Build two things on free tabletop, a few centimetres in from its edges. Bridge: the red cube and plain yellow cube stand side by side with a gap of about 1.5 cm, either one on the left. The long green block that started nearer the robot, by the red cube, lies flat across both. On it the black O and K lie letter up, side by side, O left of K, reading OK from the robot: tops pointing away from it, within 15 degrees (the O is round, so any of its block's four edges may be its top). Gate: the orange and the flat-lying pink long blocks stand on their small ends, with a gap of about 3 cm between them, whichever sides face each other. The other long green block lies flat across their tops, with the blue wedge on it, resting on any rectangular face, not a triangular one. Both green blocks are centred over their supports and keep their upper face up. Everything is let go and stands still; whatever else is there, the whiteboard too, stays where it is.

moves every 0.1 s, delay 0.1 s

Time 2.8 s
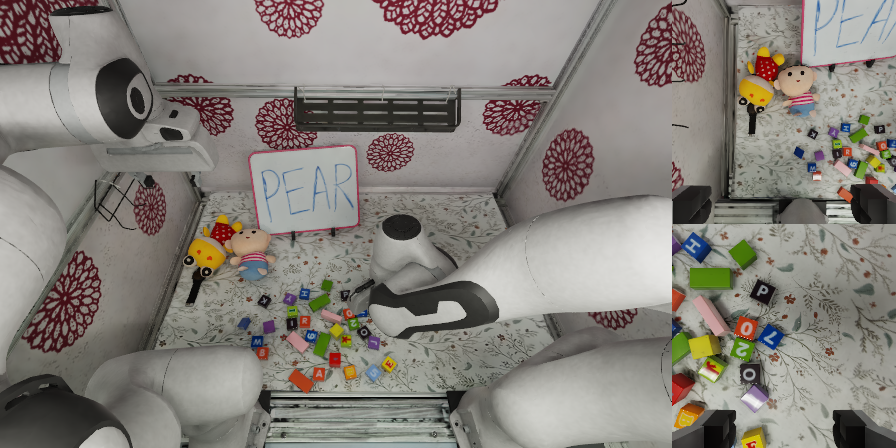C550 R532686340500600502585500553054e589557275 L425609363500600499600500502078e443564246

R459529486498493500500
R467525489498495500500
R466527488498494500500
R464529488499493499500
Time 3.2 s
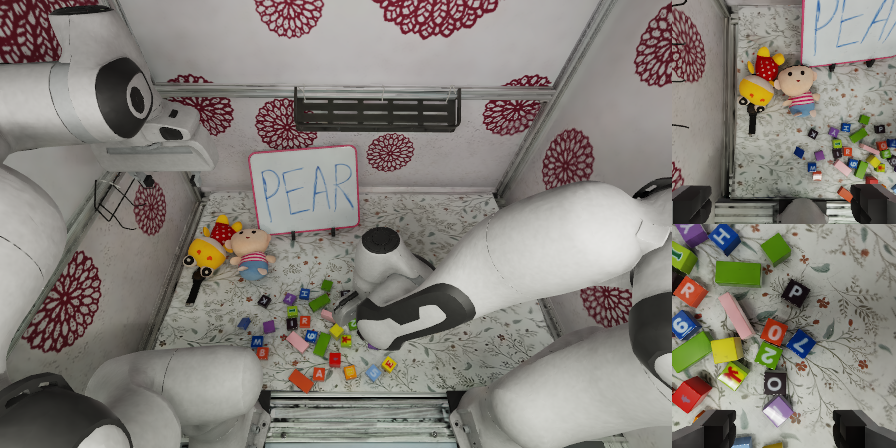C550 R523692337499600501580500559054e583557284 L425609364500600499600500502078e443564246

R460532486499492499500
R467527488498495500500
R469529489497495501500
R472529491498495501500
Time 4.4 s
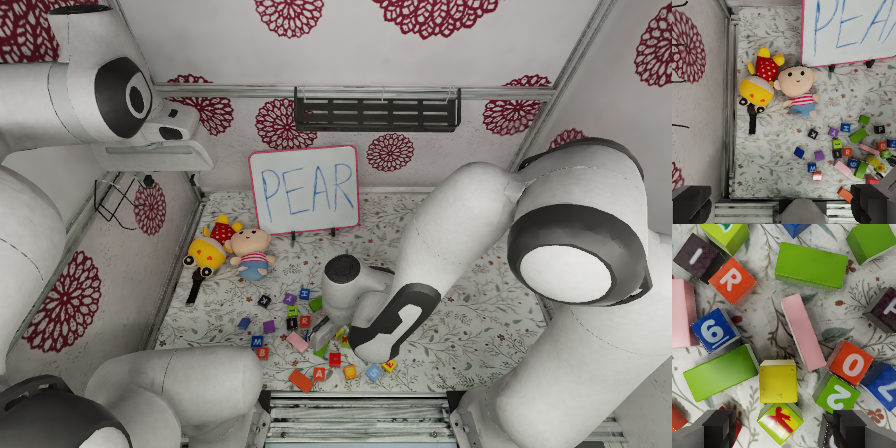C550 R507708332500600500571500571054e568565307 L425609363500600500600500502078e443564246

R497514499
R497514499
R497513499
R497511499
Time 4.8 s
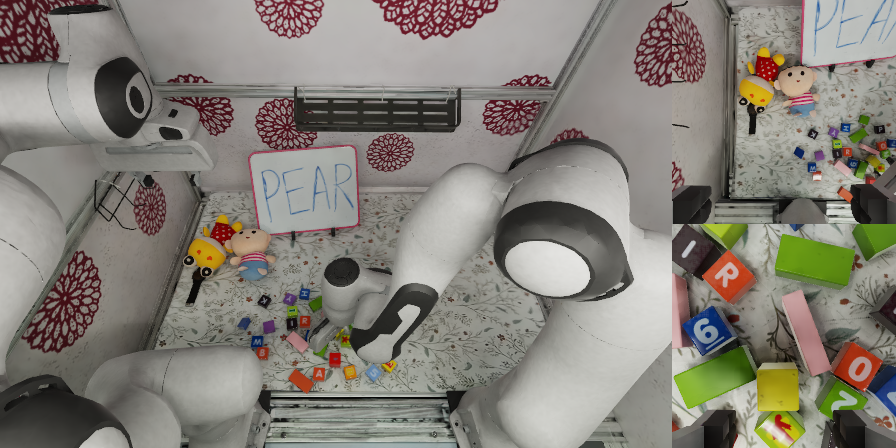C550 R507711332500600501570500571054e566566309 L425609363500600500600500502078e443564246

R497510498
R497508498
R497507498
R498506499
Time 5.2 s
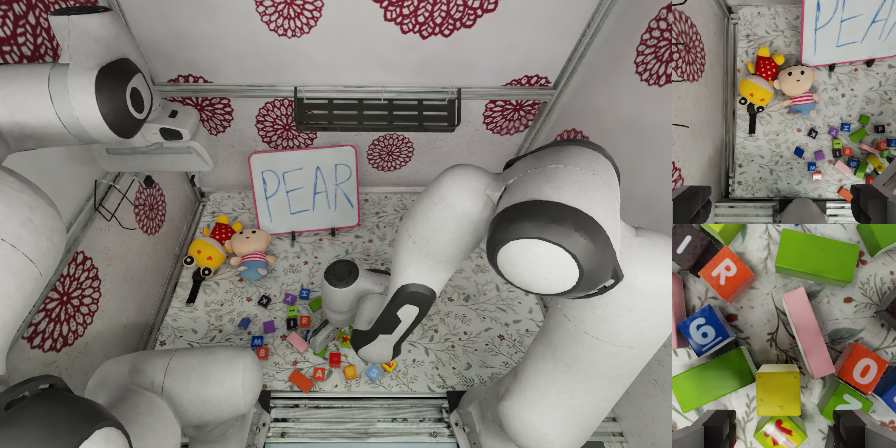C550 R507712332500600500570500571054e565567310 L425609363500600499600500502078e443564246

R498506499
R498505499
R499504499
R499502500
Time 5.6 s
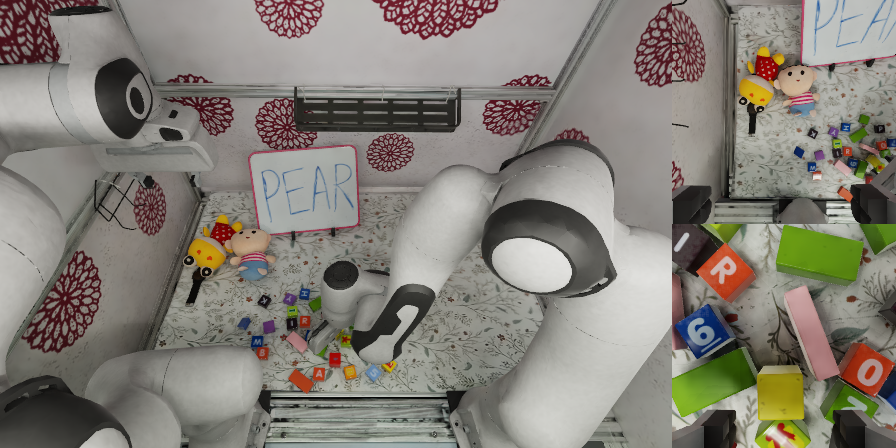C550 R506713331500600500571500571054e564568311 L425609363500600500600500502078e443564246

hold
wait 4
R500501499
R500504499
R500506499500499500500
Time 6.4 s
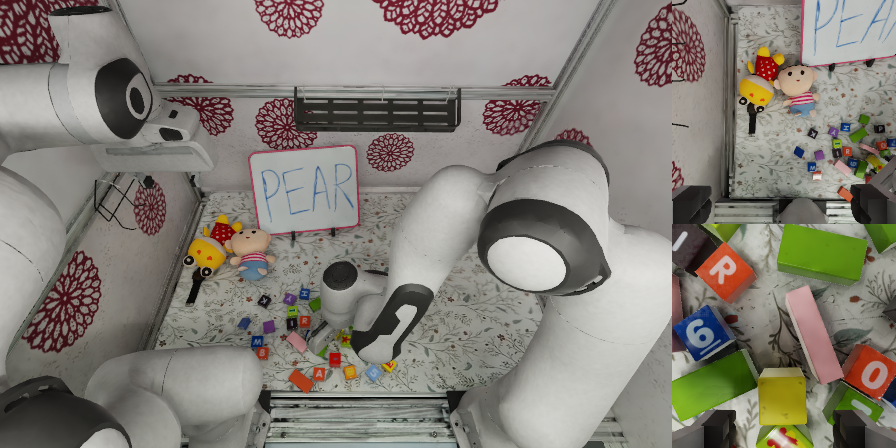C550 R506714331500600500571500570054e564569312 L425609363500600500600500502078e443564245

R500509499
R499510499
R499511500
R498510500
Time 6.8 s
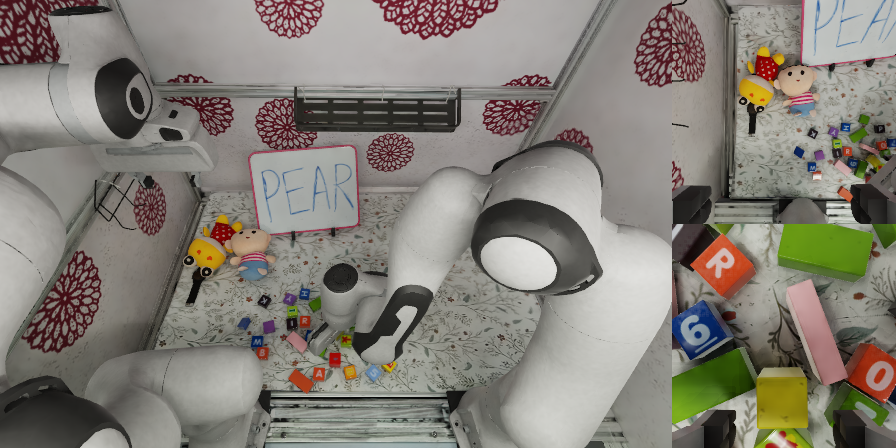C550 R506715331500600501570500571054e563569312 L425609363500600500600500502078e443564245

R498508500
R498505500
R499503500
R499502500
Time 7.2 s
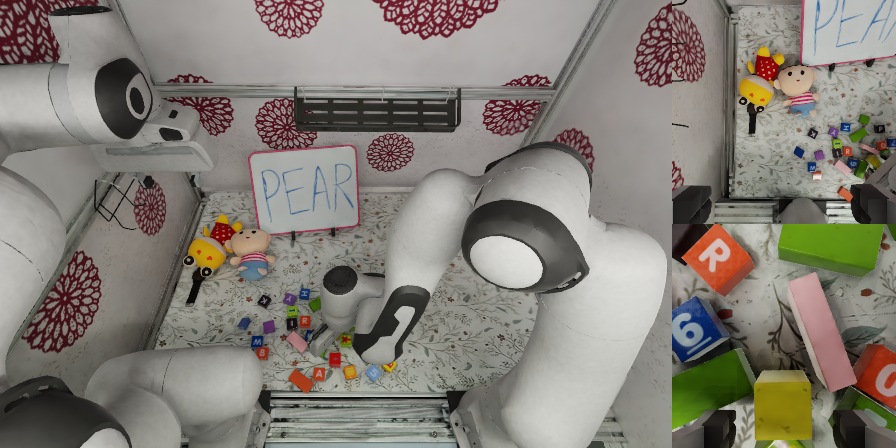C550 R506717331500600500570500571054e561571313 L425609363500600500600500502078e443564245

hold
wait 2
R499501500500499500467
R500500500500499500467
R500500500500499500482
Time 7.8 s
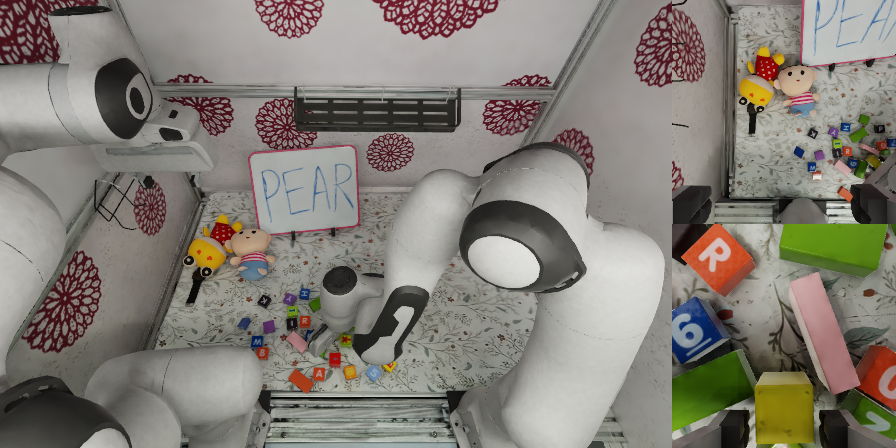C550 R506718331500600500570500571034e561571314 L425609363500600500600500502078e443564245

R500500500500500500492
R500500500500500500492
R500500500500500500492
R502497500499500499490
R505493499
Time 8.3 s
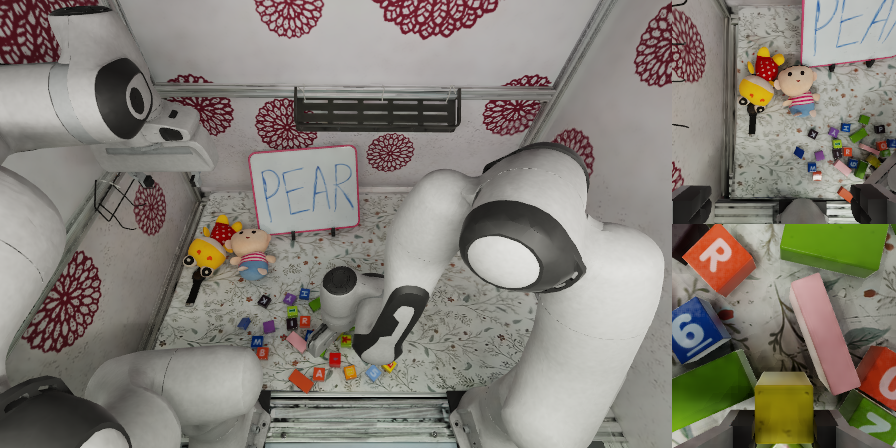C550 R506718331500600500570500571029e561571314 L425609363500600500600500502078e443564245

R505485499
R505478499
R506466500
R508457500500498498490
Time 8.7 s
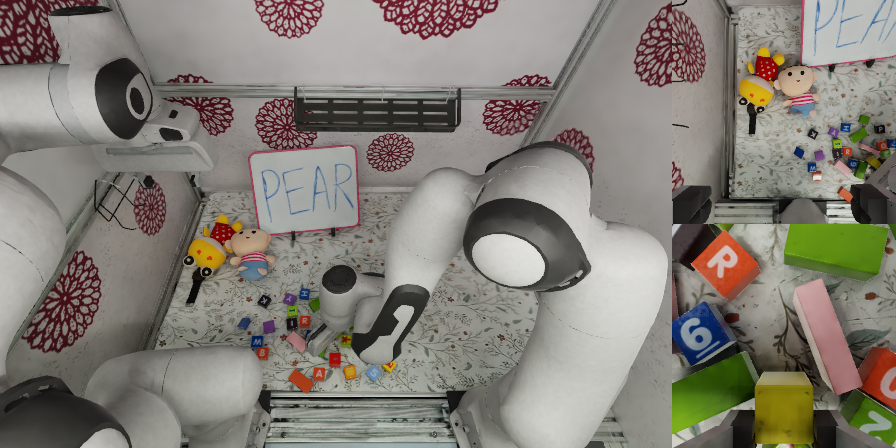C550 R505716331499600499571501571029e562570313 L425609363500600500600500502078e443564245

R520452506500492498490
R533451511501486497490
R546461517501482497490
R555472521501481498490
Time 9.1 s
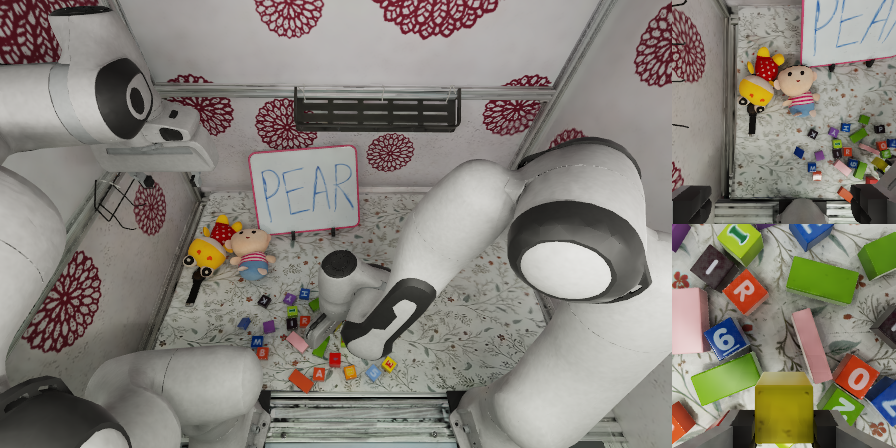C550 R506705334498600499566502576029e570564307 L425609363500600500600500502078e443564245

R556481520501481498490
R556489520501481498490
R554494519500481498490
R552496520500481499490
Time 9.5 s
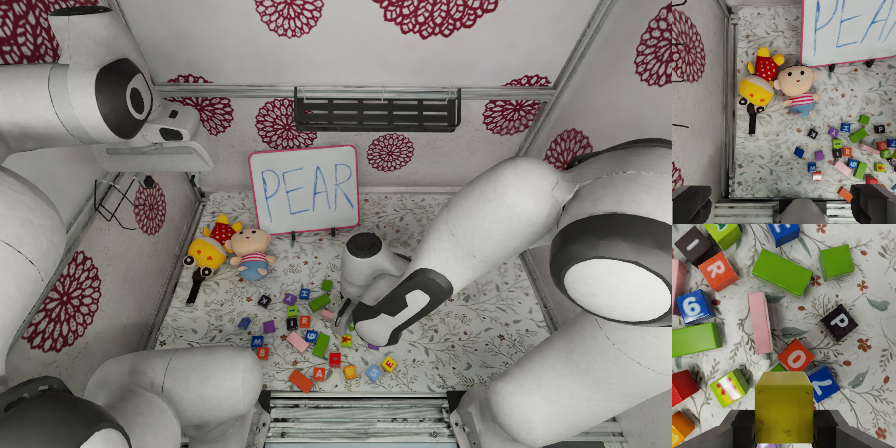C550 R519700341499600500551501586029e577560300 L425609363500600500600500502078e443564245

R552499521500481499490
R551501522500481500490
R550503522501481500490
R549506521501481501490
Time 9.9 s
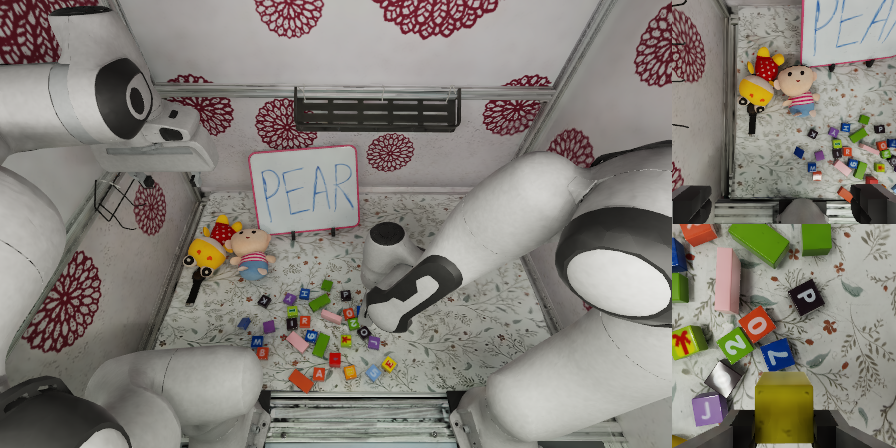C550 R531701349500600499534501594029e580560300 L425609363500600500600500502078e443564245

R549508521500481500490
R549511520500480500490
R544516518500481500490
R538519515500483500490
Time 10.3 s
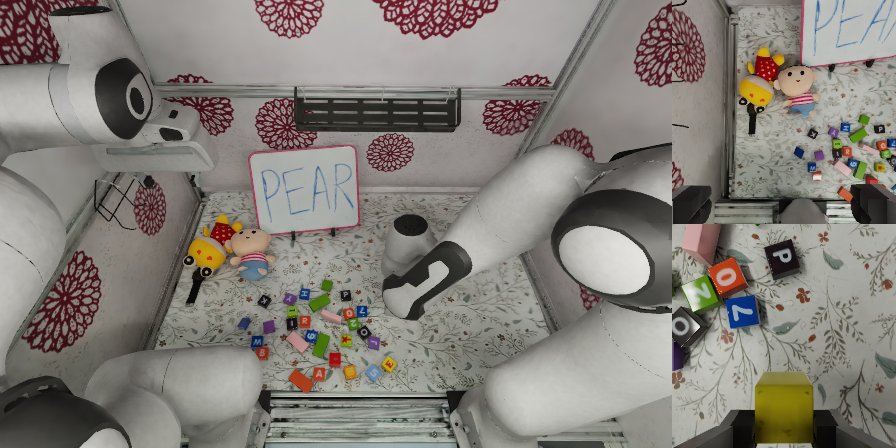C550 R544703356500600500517500598029e583560303 L425609363500600500600500502078e443564245

R531521511499485500490
R521517505499489500490
R513516502499492500490
R506515501499494500490
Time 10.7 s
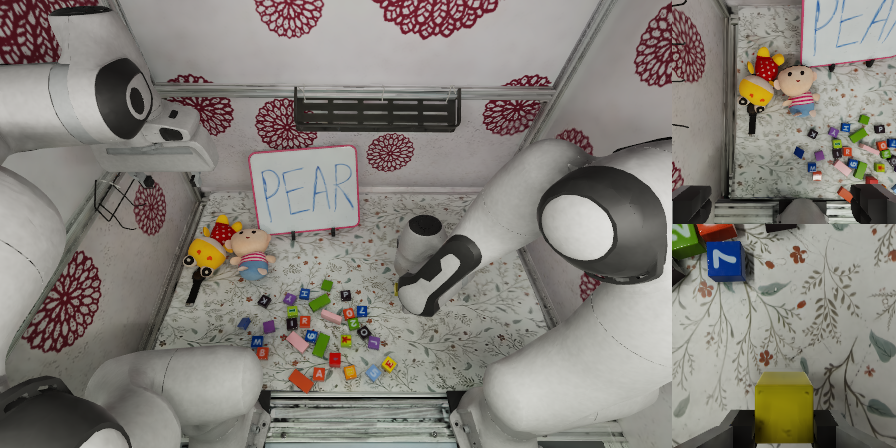C550 R553708360500600500505500600029e585562310 L425609363500600500600500502078e443564245

R503515501499495500490
R501513501499497501490
R500512500
R500511500
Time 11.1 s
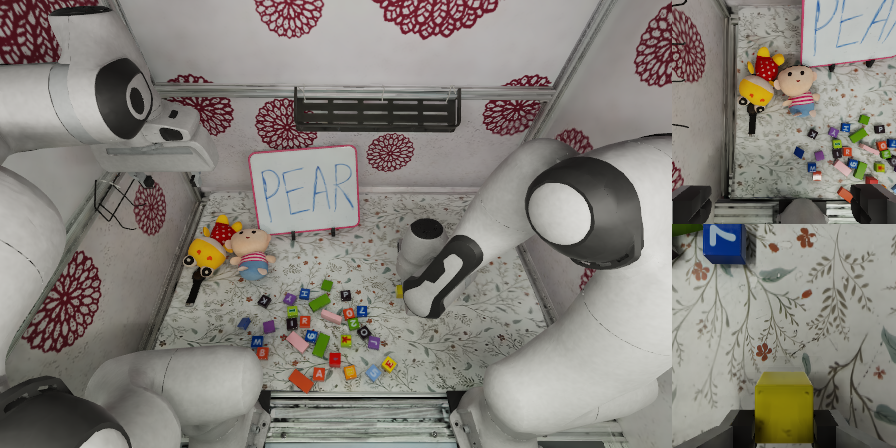C550 R554712360500600500501500600029e584564315 L425609363500600500600500502078e443564245

R500510500
R500509500
R499508499
R499506499
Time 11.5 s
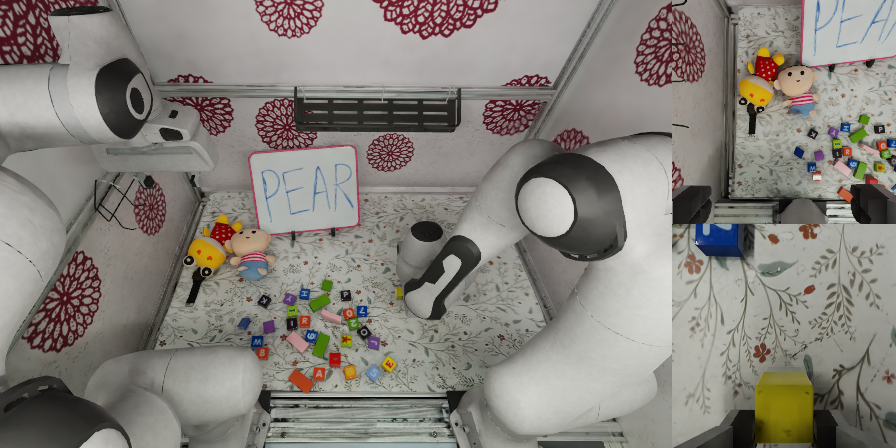C550 R554714360499600500500500600029e584566318 L425609363500600500600500502078e443564245

R499505499
R499503500
hold
hold
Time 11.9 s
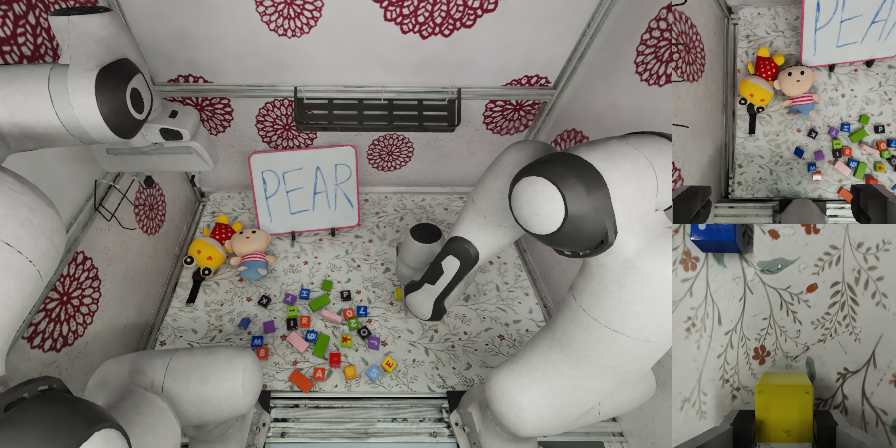C550 R554716360499600499500501600029e583567319 L425609363500600500600500502078e443564245

hold
hold
hold
R500502500
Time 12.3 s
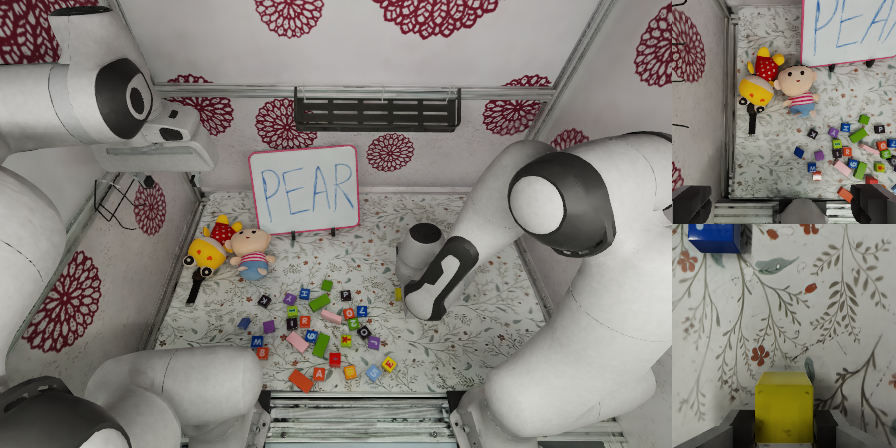C550 R554716360499600499500501600029e583567320 L425609363500600500600500502078e443564245

R501504501
R500504502
R500503501
R500502501
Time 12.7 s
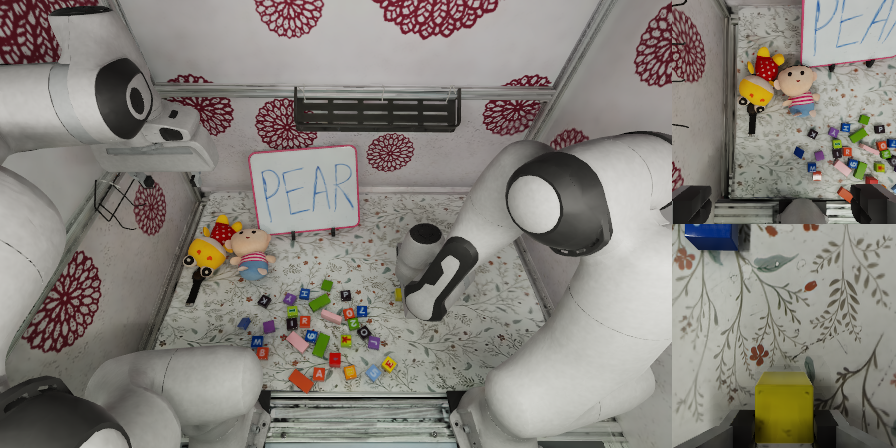C550 R554717361499600499501501600029e582567320 L425609363500600500600500502078e443564245

hold
hold
hold
R500500500500500500531
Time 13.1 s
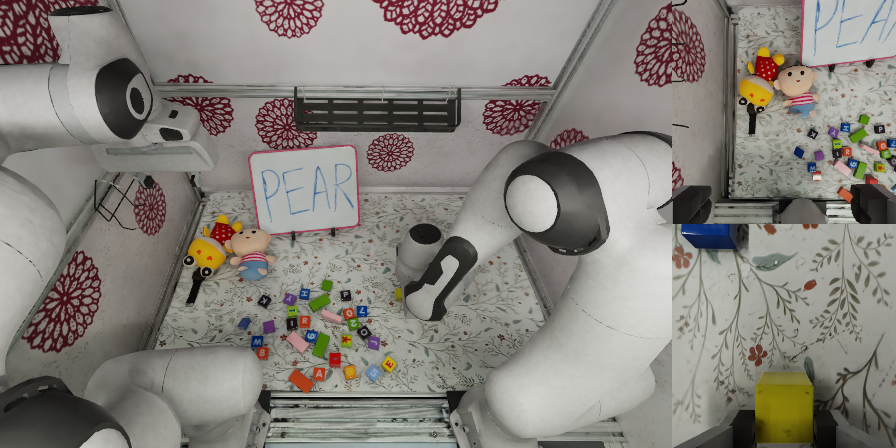C550 R554717361499600499501501600029e582567321 L425609363500600500600500502078e443564245

R500500500500500500531
R500500500500500500524
hold
hold
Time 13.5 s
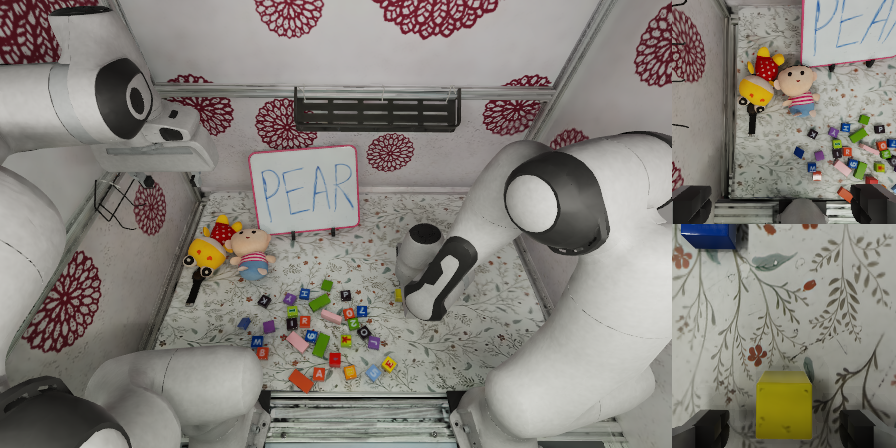C550 R554717361499600499501501600061e582567321 L425609363500600500600500502078e443564245

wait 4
R502497497
R503493495499500499500
R503487495
R503480495
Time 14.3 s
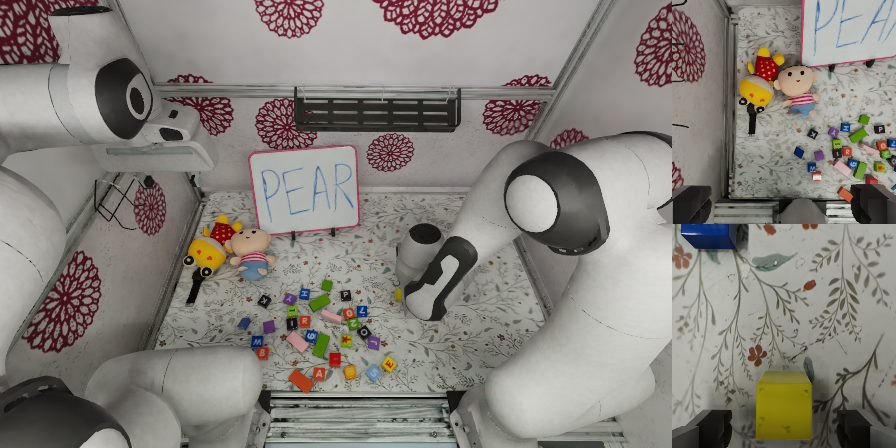C550 R554717361499600499500501600058e582567320 L425609363500600500600500502078e443564245

R501471492
R500464489
R492465478
R486468469500498498500
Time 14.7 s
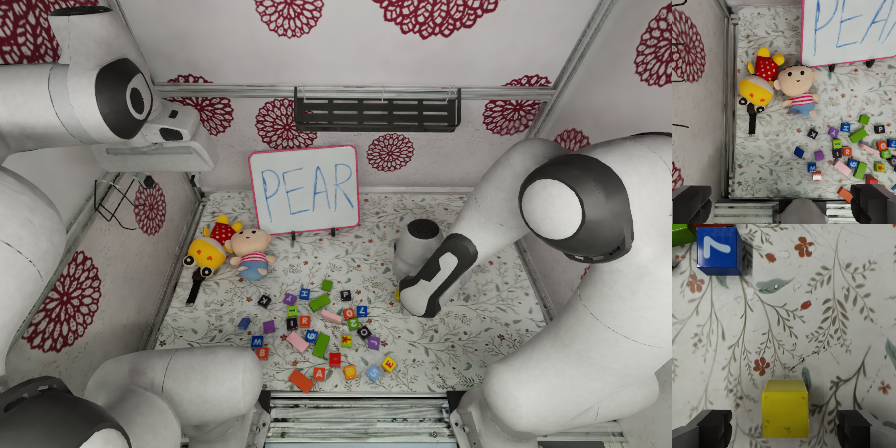C550 R551712360498600499502501600058e584565316 L425609363500600500600500502078e443564245

R490477471499498497500
R488482469499497497494
R484486468500498498494
R481488468
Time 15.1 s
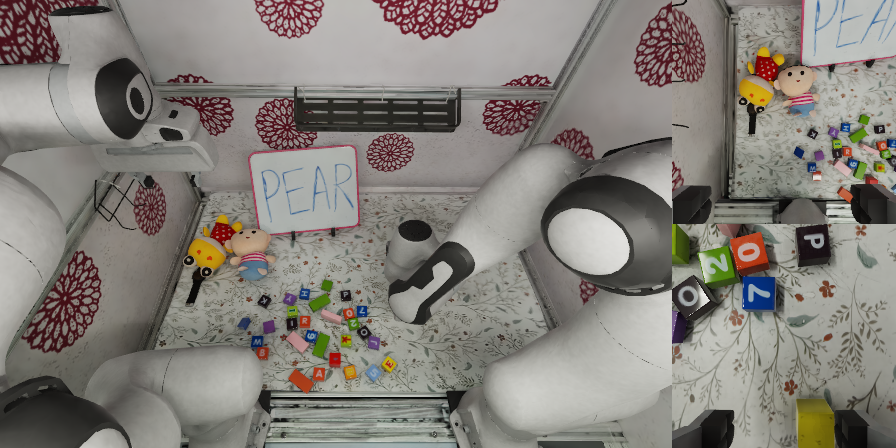C550 R544706354498600499501501600052e583561306 L425609363500600500600500502078e443564245

R476489465
R474489464
R475490465
R475491464
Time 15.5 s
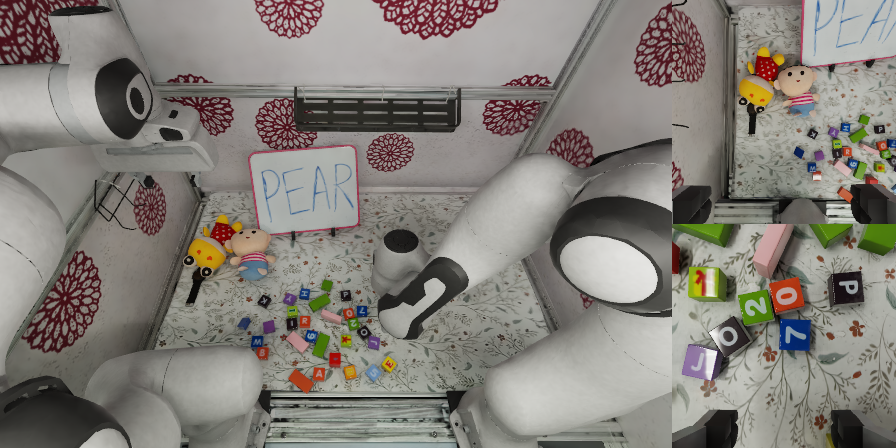C550 R534704345498600499499501600052e580560301 L425609363500600500600500502078e443564245

R474493464
R475494467
R474495467
R473495467
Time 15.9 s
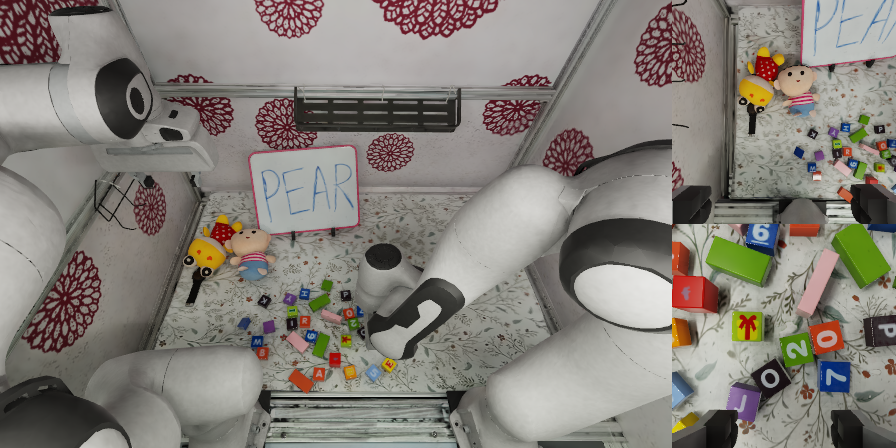C550 R524703335497600499499501600052e578560298 L425609363500600500600500502078e443564245

R473497468
R472500468
R471503467
R471505469
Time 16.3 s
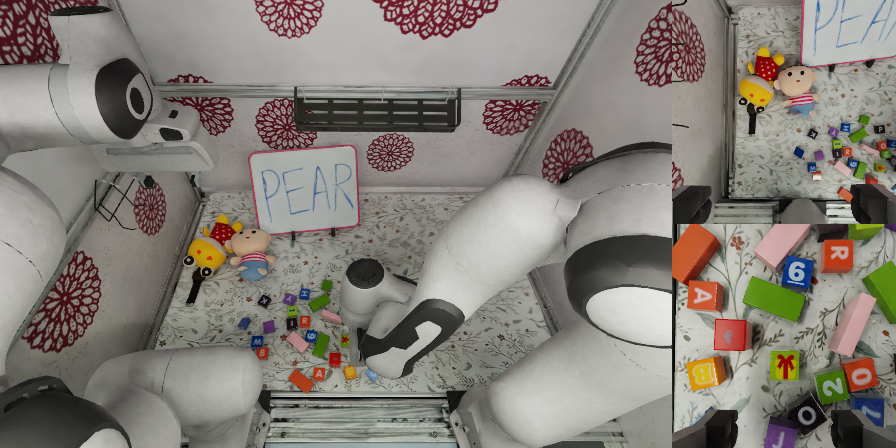C550 R515702325497600501499499600052e575560296 L425609363500600500600500502078e443564245

R473510471
R477513476
R482515481
R489512489
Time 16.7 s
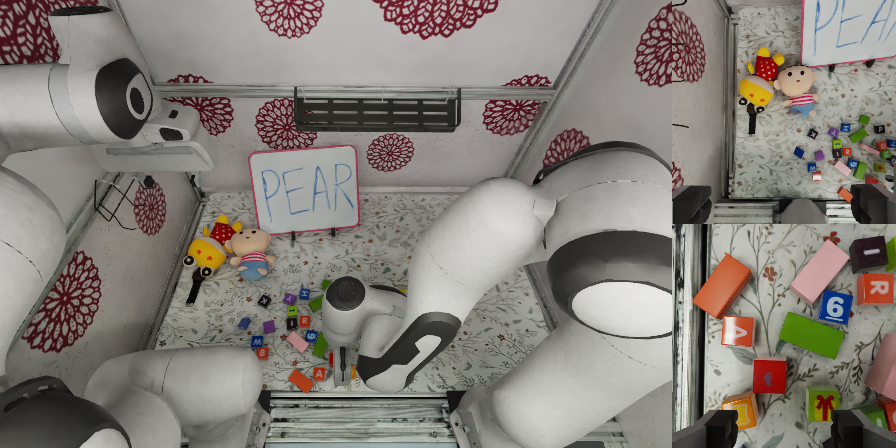C550 R505705316497600500499500600052e571562300 L425609363500600500600500502078e443564245

R495514495
R499515500
R501515501
R501512501
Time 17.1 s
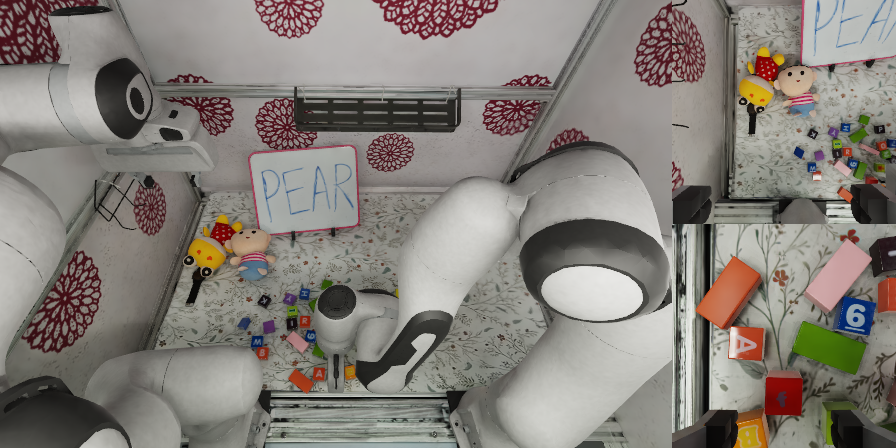C550 R504708314499600500500500600052e567564304 L425609363500600500600500502078e443564245

R500511500
R499510500
R499509500
R499508500
